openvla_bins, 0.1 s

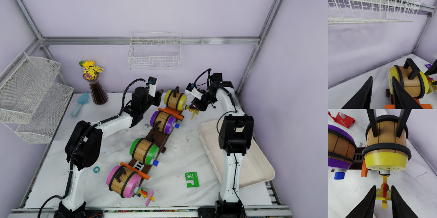R 156 -22 977, -57 27 77, 45 -68 57, 28. L -29 -101 948, 46 -55 70, 89 36 -30, 40. Camera 884, 0 -64 -77

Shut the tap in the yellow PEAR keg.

128 128 128 128 128 128 75 128 128 128 128 128 128 105
